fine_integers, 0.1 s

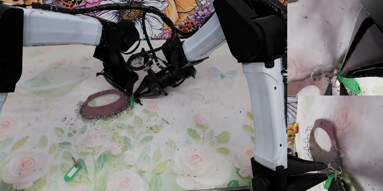R 360 -39 24, -8 85 -52, 33 -47 -82, 2. L 359 -6 38, 10 -21 -97, -77 -64 6, 11. Camera -137 -39 512, 71 -3 -71, -6 -100 -2
35953,-3854,2398,-20845,-4016,-1181,166,35899,-637,3815,27011,-12602,2682,1094

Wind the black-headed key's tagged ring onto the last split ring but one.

35813,-3953,1880,-20895,-3905,-1018,0,35706,-540,3516,27028,-12594,2591,1008
